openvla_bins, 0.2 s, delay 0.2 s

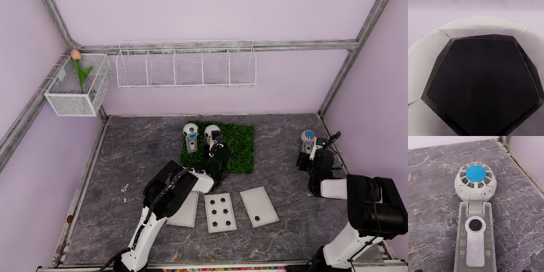R 454 84 977, 26 -37 89, 96 20 -20, 73. L 35 13 992, -15 -70 70, 99 -12 10, 51. Camera 878, -1 -64 -77

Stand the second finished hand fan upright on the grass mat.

128 128 128 128 128 128 202 129 128 128 128 128 128 24
